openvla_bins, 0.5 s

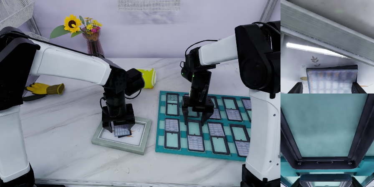R 202 106 663, -2 92 39, 99 7 -12, 54. L -74 126 645, 2 74 67, 99 -11 9, 60. Camera 558, -2 -73 -68

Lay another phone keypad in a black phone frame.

128 128 129 129 127 127 115 128 128 129 128 128 128 161
